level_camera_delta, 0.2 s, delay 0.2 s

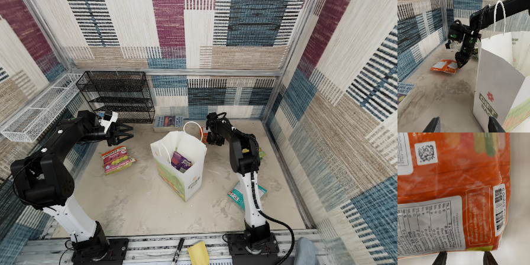R 112 780 628, 7 96 27, 98 -1 -19, 33. L -301 535 493, 94 20 27, 28 -1 -96, 44. Camera 807, 1 73 68, 100 -1 0

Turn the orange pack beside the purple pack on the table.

R516500550507450501501 L500500500500500500501
